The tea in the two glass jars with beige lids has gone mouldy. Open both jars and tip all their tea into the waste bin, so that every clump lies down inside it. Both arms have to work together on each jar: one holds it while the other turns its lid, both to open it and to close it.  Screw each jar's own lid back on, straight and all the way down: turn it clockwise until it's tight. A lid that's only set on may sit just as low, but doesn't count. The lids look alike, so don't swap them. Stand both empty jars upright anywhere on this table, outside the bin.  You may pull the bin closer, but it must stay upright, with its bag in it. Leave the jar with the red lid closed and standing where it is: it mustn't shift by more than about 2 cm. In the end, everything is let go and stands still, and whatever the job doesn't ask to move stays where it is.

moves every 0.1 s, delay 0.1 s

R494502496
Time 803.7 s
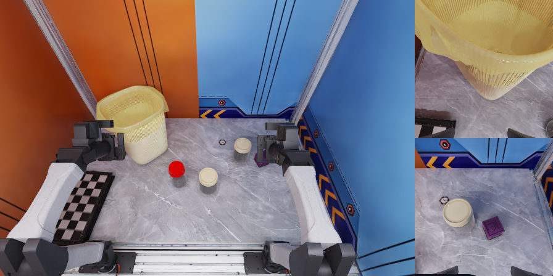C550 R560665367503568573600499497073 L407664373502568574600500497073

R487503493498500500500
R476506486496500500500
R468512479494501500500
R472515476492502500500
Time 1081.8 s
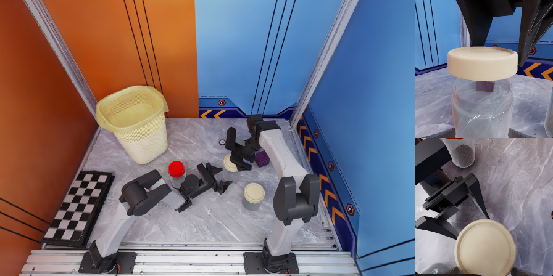C550 R534684370451586510518498598068 L524706370586495550551501414070

L499507499
L499507499
L499506499
L499506499
L499506499
L499506499
L499506499
L499506499
L499506499
L499506499
L499500500499500501514
L500495500498500501505
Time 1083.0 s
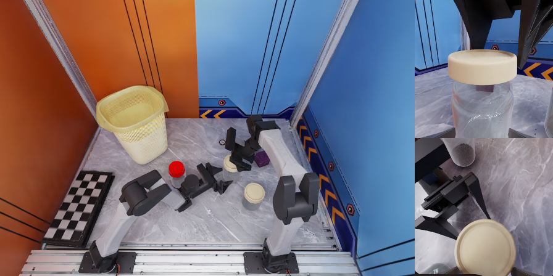C550 R534684370451586510518499598068 L523709370586499551551500414071

L500495500
L504477504503500496500
L509461508507500490500
L510461508507500490500
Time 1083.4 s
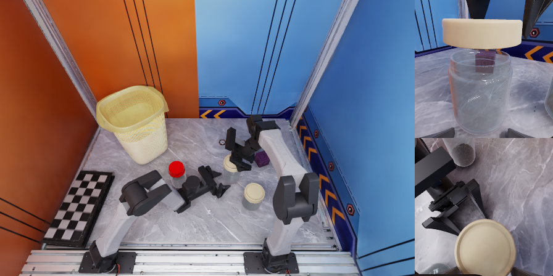C550 R534684370451586510518499598068 L521715369586508550550500414073

L512460510507500491500
L514460511507500491500
L515459511506500491500
L515459511506500491500
L514459510506500490500
L513459510507500490500
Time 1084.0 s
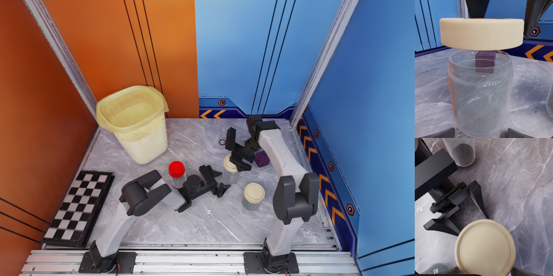C550 R534684370451586510518499598068 L522715369586509550550500414073

L512459509507500490500
L512459509507500490500
L512459509507500490500
L511460508507500490500
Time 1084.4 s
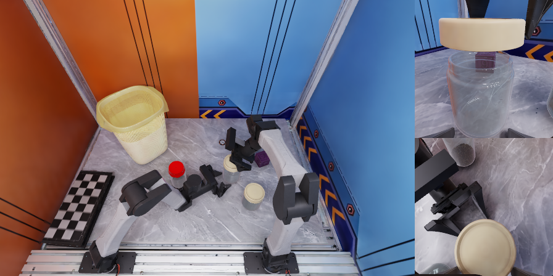C550 R534684370451586510518499598068 L523714370586509550550500414073

L510462507507500490500
L507466505506500491500
L505470503505500492500
L504472503505500492500
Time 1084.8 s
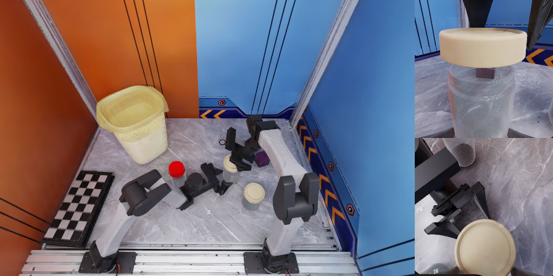C550 R534684370451586510518499598068 L524712371586507550550500414073

L504473502505500493500
L503478502504500494500
L502486501503500496500
L501495501
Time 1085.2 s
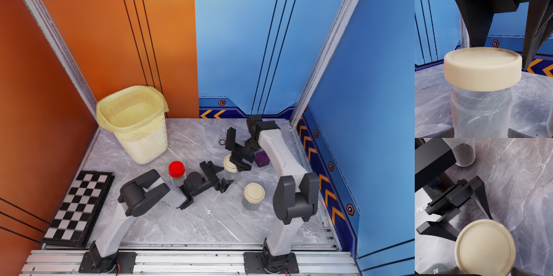C550 R534684370451586510518499598068 L526704372586498551551500414073

L500503500
L499506499
L499506499
L499506499
L499506499
L499506499
L499506499
L499506499
L499506499
L499506499
L499506499
L499506499499500502495
L499505499499500501495
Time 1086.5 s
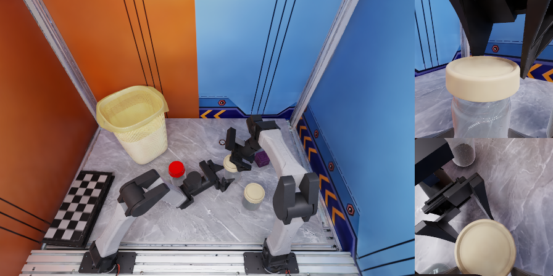C550 R534684370451586510518499598068 L526704372586497551551500414073

L499505500
L499505500499500501507
L499505499
L499505499499500501504
L499505499
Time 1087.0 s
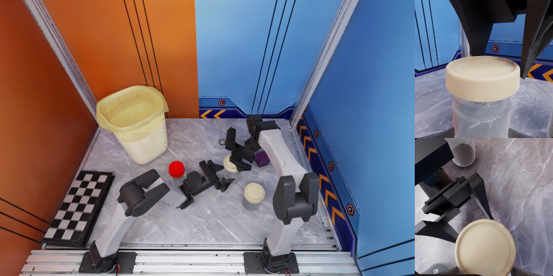C550 R534684370451586510518499598068 L526704372586497551551500414072

L499505499
L499505499
L499505499
L499505500499500501490
L499505499
L499505499
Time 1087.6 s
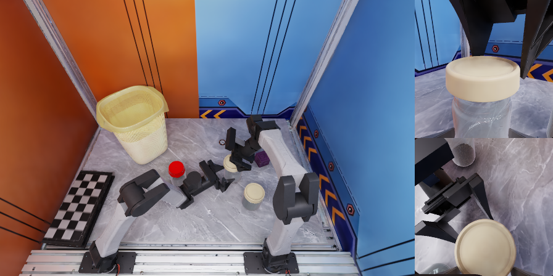C550 R534684370451586510518499598068 L526704372586497551551500414071

L499504500
L500504499
L499504499
L499504500
L499504500
L500504499
L499504500
L499506500
L500509500
L500509500
L500509500
L500508500
L499509500
L499508500
L499508500
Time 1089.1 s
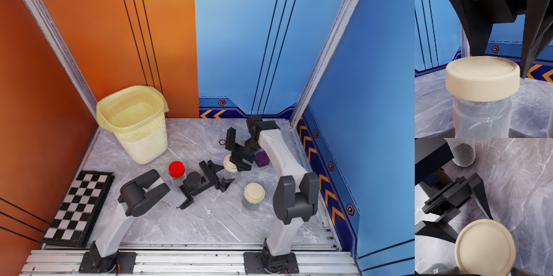C550 R534684370451586510518499598068 L526704372586496551551500414070

L499508499
L499508499
L499508499
L499508499
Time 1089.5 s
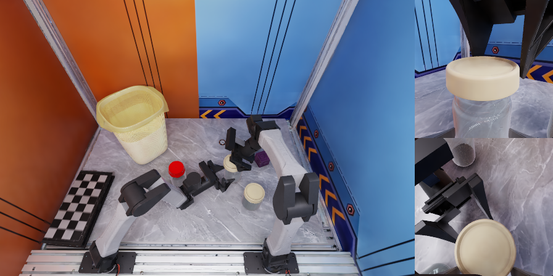C550 R534684370451586510518499598068 L526704372586495551551500414070

L499508499498500503490
L499508499
L499508500
L499507500
R502498501 L500507499
R504496502 L499507499
R507493504 L499507500
R509489506 L499507499
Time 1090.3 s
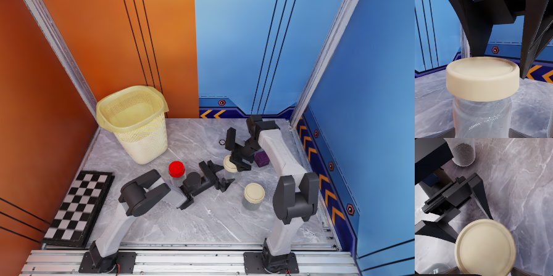C550 R534685370451587509517499598068 L526704372586495551551500414070

R509491506 L499507499
R509495503 L500507499
R507500500 L499507500
R505502499 L499507500
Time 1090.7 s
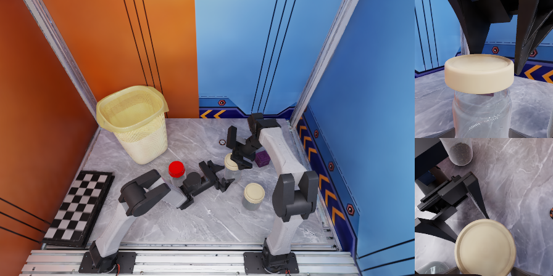C550 R535684372451587510517498599068 L526704372586495551551500414070

R504502499 L499507500
R504502499 L499507499
R504501499 L500507499
R504501499 L500507499
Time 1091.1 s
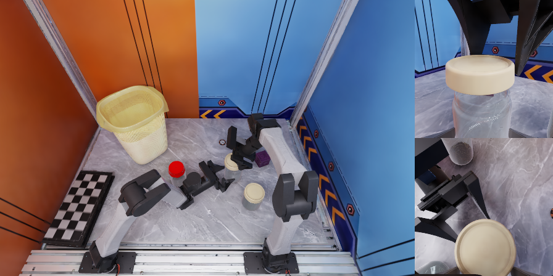C550 R535684371451587510517499599068 L526704372586495551551500414070

R504501500 L499507500
R503500500 L499507500
R502500500 L499507499
L499507499
L499507500
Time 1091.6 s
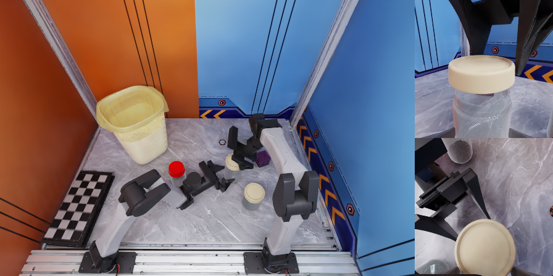C550 R536684372451587510517498599068 L526704372586495551551500414070

L499507500
L499507499
R499501498 L500506500499500501490
R499503498 L500505500500500500490
R499507498 L500505500
R499510499 L500505500
R498511502 L500505500
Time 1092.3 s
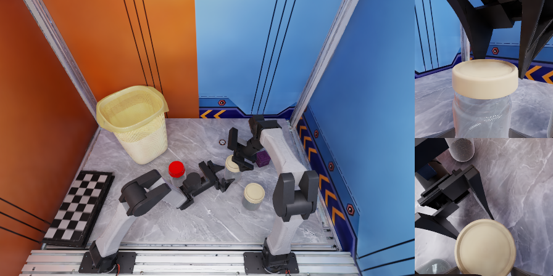C550 R536687370451587507517502599068 L526704372586494551551500414070

R498510506503500501490 L500505500
R498506508505500501490 L500505500
R499507504 L499505500
R499509500 L499505500
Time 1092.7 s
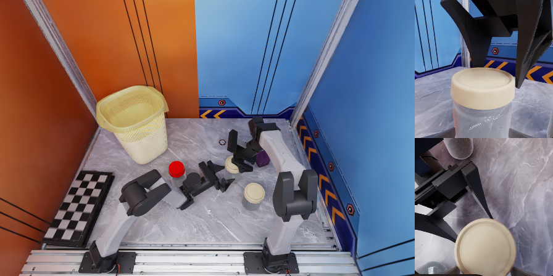C550 R536690372451587510517499598068 L526704372586494550551500414070

R497507498 L500505500
R497504498 L499505500
R497505498 L499505500
R497505498 L499505500
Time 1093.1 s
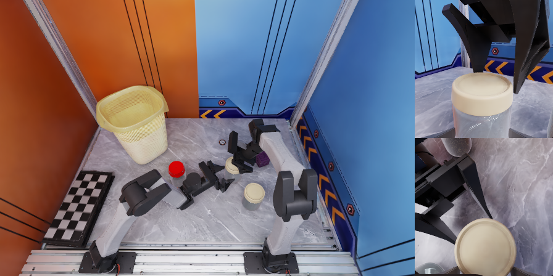C550 R537691372451586510517499598068 L526704372586494550551500414070

R497505498 L499505500
R497505498 L499505500
R497505498 L499505500
R497505498 L499505500
R497505498 L499505500
R497505498 L499505500
R497505498 L499505500
R499504499499502499490 L499505500
R500504499499505499490 L499505500
R500504498499509500490 L499505500
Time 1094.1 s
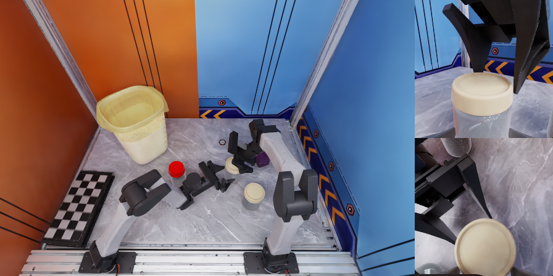C550 R537691372450586510518499598068 L526704372586494550551500414070

R499504497499513500490 L499505500
R499504497499516499490 L499505500
R499504496499517499490 L499505500
R499504496499518498490 L499505500
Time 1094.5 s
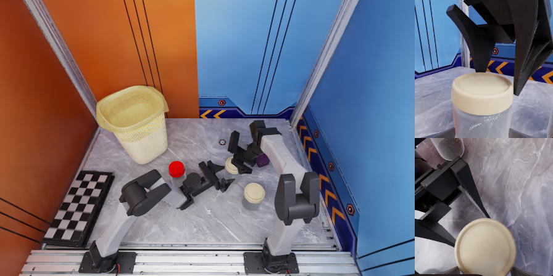C550 R536692371450585516529500596068 L526704372586494550551500414070

R500504497499519498490 L500505500
R499504496499520497490 L499505500
R499504496499520497490 L499505500
R499504496499520496490 L499505500
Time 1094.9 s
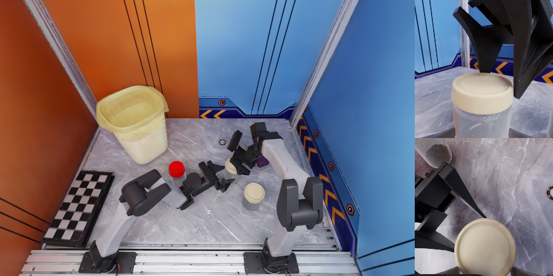C550 R536692370452584523544501590068 L526704372586494550551500414070

R498504496499520497490 L499505500
R498503496499523497490 L499505500
R500500500500500500490 L499505500
R500500500500500500490 L499505500
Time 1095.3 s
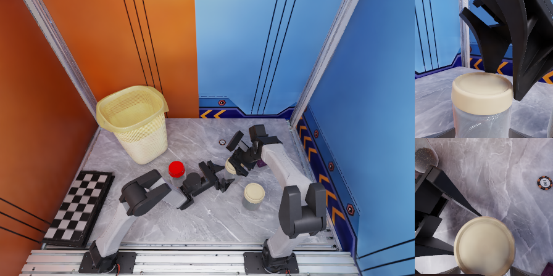C550 R536692369457585530555499584066 L526704372586494550550500414070

L499505500
R497500499 L499505500
R497500499 L499505500
R498500499 L499505500
R499500500 L499505500
R500500500 L499505500
L499505501
L499505500
L499505500
L499505501
L499505501
L499505500
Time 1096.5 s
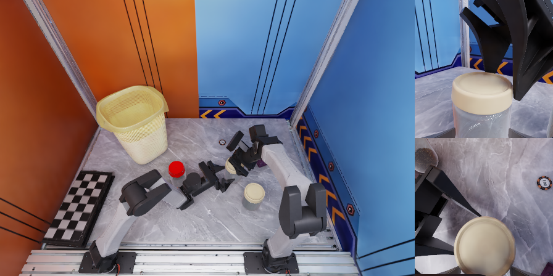C550 R536692369456585529553499585066 L526704372586494550550500414069

L499505500
L499505500
L499505501
L499505500
L499505500
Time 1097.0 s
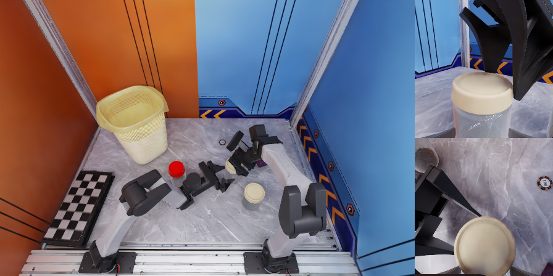C550 R536692369456585529553499585066 L526704372586494550550500414069

R500503501499496498490 L500505500
R501506502498491497490 L500505500
R501506502499492498490 L500505500
R501506502500490498490 L499505500
R502507503500488499490 L500505500
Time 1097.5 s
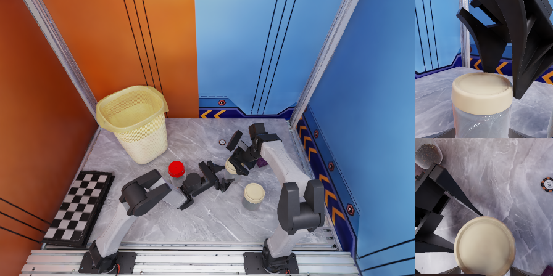C550 R536692369455586525548499588066 L526704372586494551551500414069

R502507503500486499490 L500505500
R502507503500485499490 L500505500
R502507503501484498490 L500505500
R502506503500484498490 L500505500
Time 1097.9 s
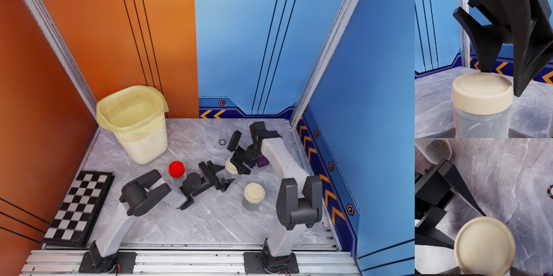C550 R537692370452586518536500593066 L526704372586494551551500414069

R501506503500485498490 L500505500
R501507503500485498490 L500505500
R501507502501489499490 L500505500
R501507501501493499490 L500505500
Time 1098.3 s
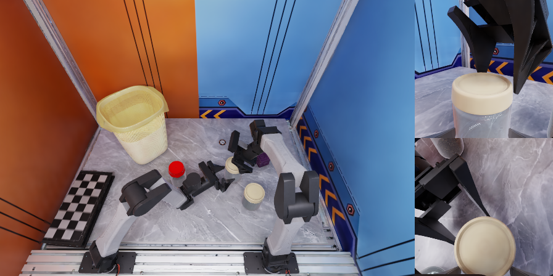C550 R537692371451586512523500597065 L526704372586494551551500414069

R501507501501496499490 L500505500
R500507500 L500505500
R500507500 L500505500
R500507500 L500505500
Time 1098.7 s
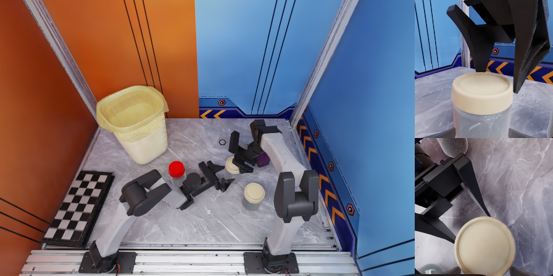C550 R537692372450586511521499598065 L526704372586494551551500414069

R500507500 L500505500
R500507500 L500505500
R500505499499502498490 L500505500
R500504498498505497490 L500505500
R500504497498510498490 L500505500
R501504497498514498490 L500505500
R501504496499516498490 L500505500
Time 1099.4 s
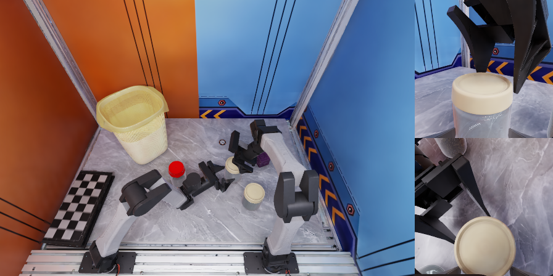C550 R537692371450586512526501597065 L526704372586494551551500414069

R500504496500518497490 L500504500
R500504496500519497490 L500505500
R499504496500519497490 L500505500
R499504496500520497490 L500505500
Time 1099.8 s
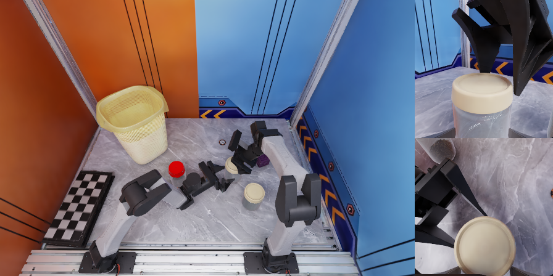C550 R537692370452586519539502592065 L526704372586494551551500414069

R498504496500520497490 L500505500
R498504496500521497490 L500505500
R498504496500521497490 L500505500
R498503495500524497490 L500505500
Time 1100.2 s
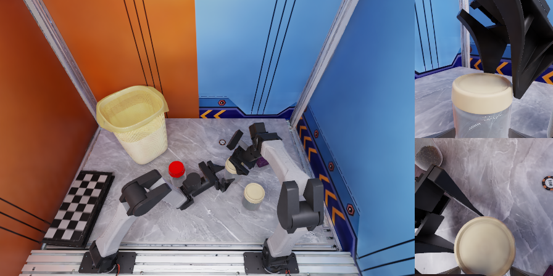C550 R536692369456586526554502584065 L526704372586494551551500414069

R497503495500526498490 L500505500
R496503494500530498490 L500505500
R495502494500532499490 L500505500
R495502495500533499490 L500505500
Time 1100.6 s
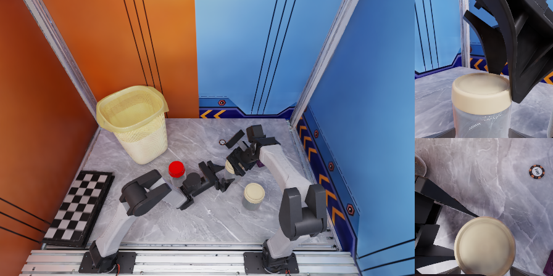C550 R535692368464587535572502570065 L526704372586494551551500414069

R494502495500533500490 L500505500
R494502495501533500490 L500505500
R493501496501534501490 L500505500
R493502496501534501490 L500505500
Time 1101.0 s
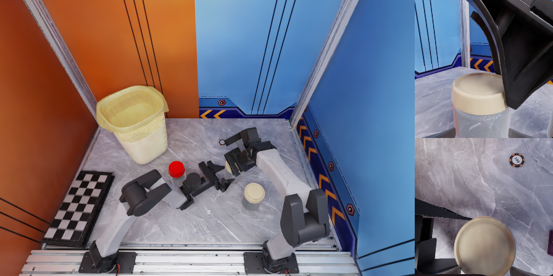C550 R533691366476588542588501548065 L526704372586494551551500414069

R492502497502534502490 L500505500
R493502498502532502490 L500505500
R493502498502530502490 L500505500
R494502499502525502490 L500505500
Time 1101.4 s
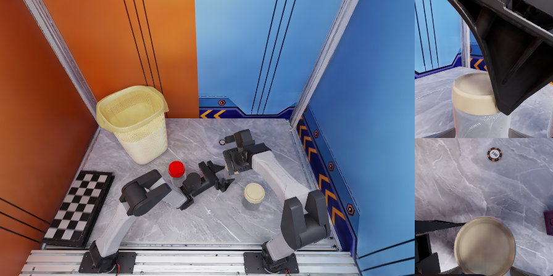C550 R531691366489588547598501522065 L526704372586494551551500414069

R495501499502520502490 L500505500
R496501499502516502490 L500505500
R496501499502514502490 L500505500
R496501500502513502490 L500505500
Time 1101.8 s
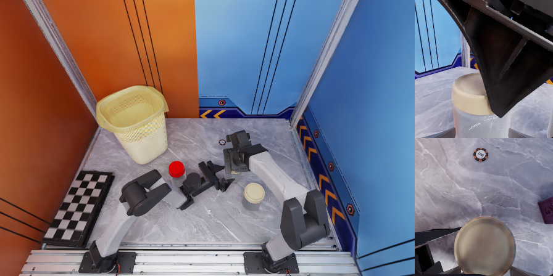C550 R530691365495587548600501509065 L526704372586494551551500414069

R496501500502513501490 L500505500
R496501500501513501490 L500505500
R496501500501512501490 L500505500
R496501500501512502490 L500505500
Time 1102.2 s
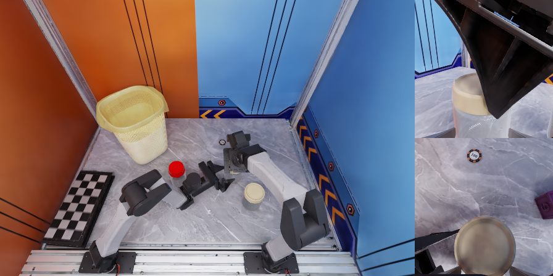C550 R530691365499587549600501501064 L526704372586494551551500414069

R496501500501512502490 L500505500
R496501500501512502490 L500505500
R496501500501512501490 L500505500
R496501500500512501490 L500505500
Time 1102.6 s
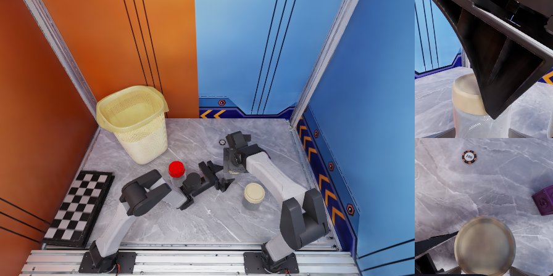C550 R529692365502587550600501495064 L526704372586494551551500414069

R496501500500513502490 L500505500
R496501500501513502490 L500505500
R496501501501512501488 L500505500
R497501503502511500491 L500505500
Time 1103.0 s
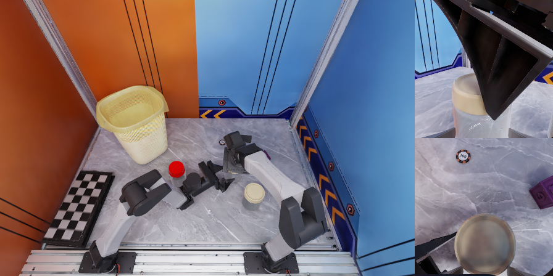C550 R528692365505588548599502486058 L526704372586494551551500414069

R497501504502511500492 L500505500
R498501505502511500494 L500505499
R498501505503511500495 L500505500
R498501506503511500495 L500505499
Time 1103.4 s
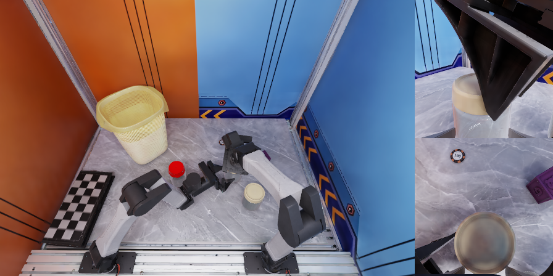C550 R528692364508588546598502480054 L526704372586494551551500414069

R498501506504511500506 L500505499
R498501507503512500500 L500505500
R497500507504512499500 L500505499
R497501507503512499500 L500505499
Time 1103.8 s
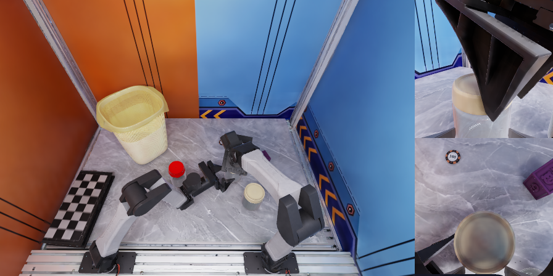C550 R527692364511589545596502473053 L526704372586494551551500414069

R498501507504512499500 L500505499
R498500508504512500500 L500505499
R498500508504512500500 L500505499
R498500508504510500500 L500505499
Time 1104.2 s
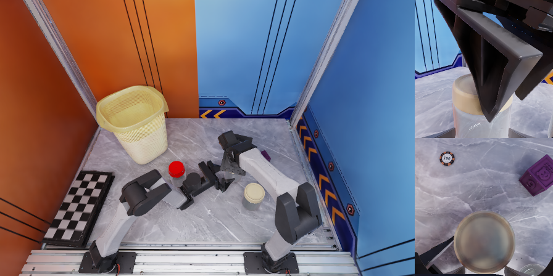C550 R526692364514589544594502467053 L526704372586494551551500414069

R499500507504508500500 L500505499
R499500507505507500500 L500505499
R500500507505506500500 L500505499
R500500507504506500500 L500505499
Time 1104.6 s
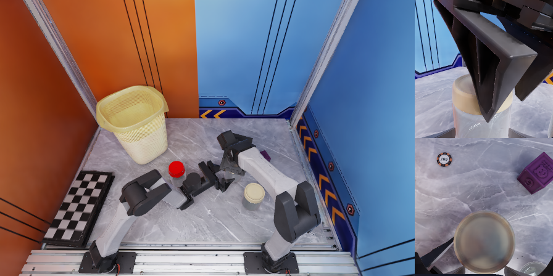C550 R526692364515589544593502464053 L526704372586494551551500414069

R500500507504505500500 L500505499
R500500507504503499500 L500505499
R500500506503502499500 L500505499
R500500507503501499500 L500505499
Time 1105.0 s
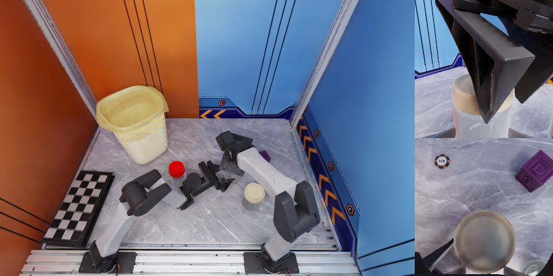C550 R526692364517588544592502461052 L526704372586494551551500414069

R500499507503501500500 L500505499
R500499507503500500500 L500505499
R500498507503500500500 L500505499
R500498507503500500500 L500505499
R500498503503500500522 L500505499
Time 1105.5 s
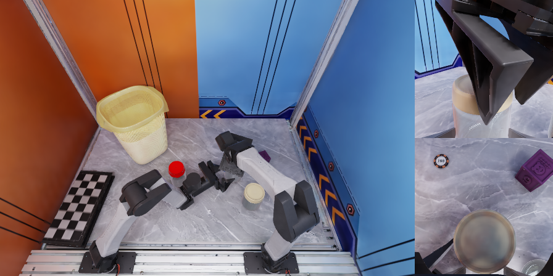C550 R526692364517588544592502461052 L526704372586494551551500414069

R500498500503500500522 L500505499
R500497500504500500513 L500505499
R500497500504500500500 L500505499
R500491501504500500500 L500505499
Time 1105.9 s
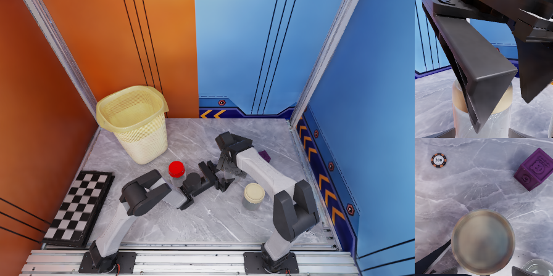C550 R526693364518589543591500460074 L526704372586494551551500414069

R498486501505499500500 L500505499
R498478496505497500500 L500505499
R498472492505494499500 L500505499
R500468483505488500500 L500505499
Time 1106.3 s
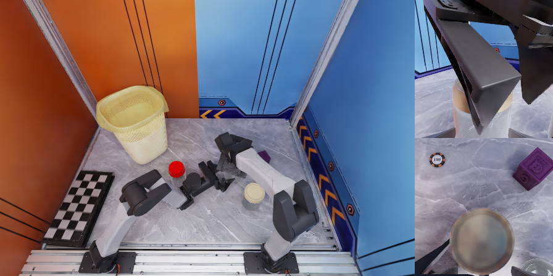C550 R526693363519588543592499460074 L526704372586494551551500414069

R503463476506481500500 L500505499
R508466476506476501500 L500505499
R511476475503472500500 L500505499
R511488482500471500500 L500505499
